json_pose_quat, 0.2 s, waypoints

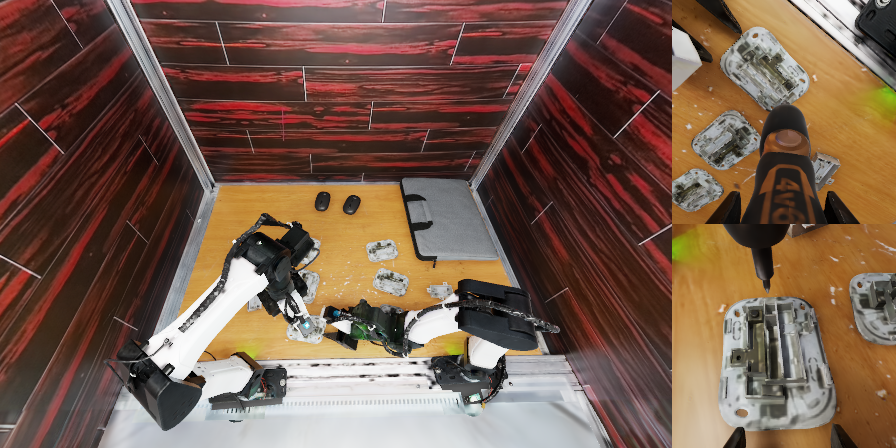R 132 81 33, 26 78 -57, 95 -32 0, 46. L 149 184 195, 0 -3 -100, -54 84 -2, 43. Camera -109 90 862, 60 -5 -80, -7 -100 1
{"right": {"position": [0.132, 0.081, 0.033], "rotation": [0.270, -0.719, -0.517, -0.378], "gripper": 0.046}, "left": {"position": [0.149, 0.184, 0.195], "rotation": [0.005, 0.283, -0.959, 0.013], "gripper": 0.043}}

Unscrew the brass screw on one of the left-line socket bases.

{"right": {"gripper": 0.045}, "left": {"position": [0.146, 0.184, 0.194], "rotation": [0.013, 0.285, -0.958, 0.010], "gripper": 0.000}}
